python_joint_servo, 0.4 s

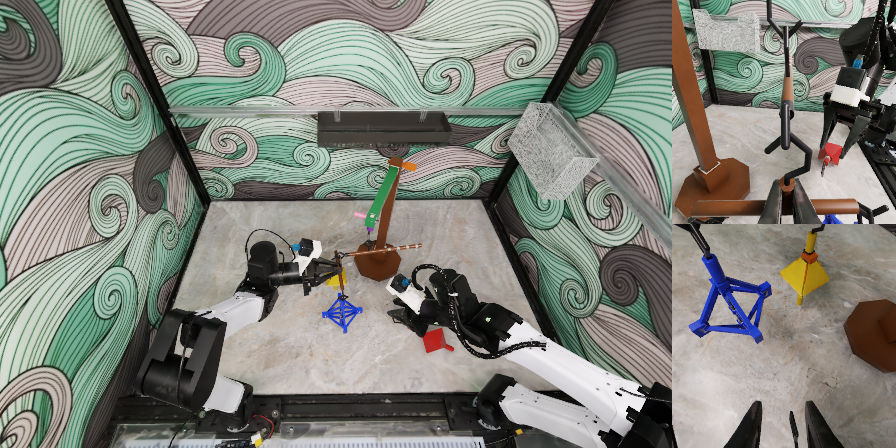R joints 38 57 37 -22 -15 -14, 208 -82 152, 40 65 -65, 86 -52 2, 31. L joints -15 84 34 46 67 1, 281 64 225, 13 -99 -2, -99 -13 3, 10. Camera -135 75 876, 65 -1 -76, -1 -100 1
right.servo_j([0.671, 0.998, 0.643, -0.387, -0.270, -0.243])
right.gripper.move(0.031)
left.servo_j([-0.268, 1.460, 0.599, 0.797, 1.166, 0.025])
left.gripper.move(0.010)

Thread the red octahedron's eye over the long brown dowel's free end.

right.servo_j([0.503, 1.151, 0.809, -0.830, -0.374, -0.591])
right.gripper.move(0.032)
left.servo_j([-0.264, 1.442, 0.610, 0.799, 1.170, 0.022])
left.gripper.move(0.000)
